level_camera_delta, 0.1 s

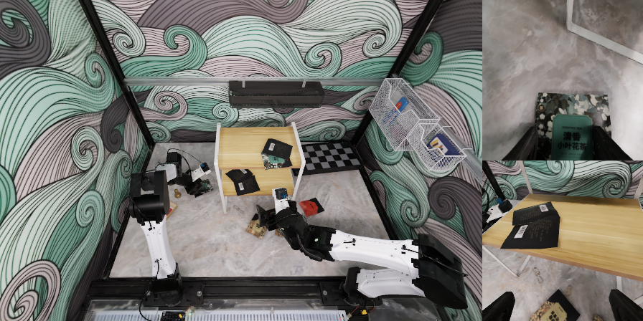R 108 708 387, -33 39 86, 94 8 32, 93. L -190 874 580, 52 80 28, 48 -1 -88, 54. Camera 890, 0 76 64, 100 0 0

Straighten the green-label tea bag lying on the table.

R469489507500509497501 L499507494497501501492
